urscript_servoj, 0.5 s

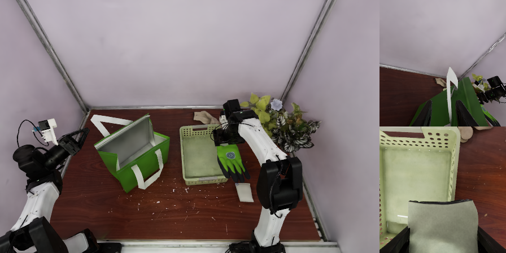R joints 13 106 94 -59 -3 4, 409 -206 147, 29 11 -95, 16 -99 -6, 74. L joints 31 68 38 35 63 -42, 345 335 302, 84 -54 4, -44 -65 62, 30. Camera -107 -59 885, 63 1 -77, 1 -100 -1
servoj([0.2334, 1.8449, 1.6339, -1.0336, -0.0535, 0.0775]) # right
rq_move(51) # right
servoj([0.5384, 1.1858, 0.6615, 0.6029, 1.1004, -0.7304]) # left
rq_move(172) # left

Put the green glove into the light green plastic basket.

servoj([0.3491, 2.1127, 1.9519, -1.1065, 0.0550, 0.2435]) # right
rq_move(139) # right
servoj([0.5290, 1.1123, 0.8015, 0.2246, 1.1610, -0.3632]) # left
rq_move(171) # left
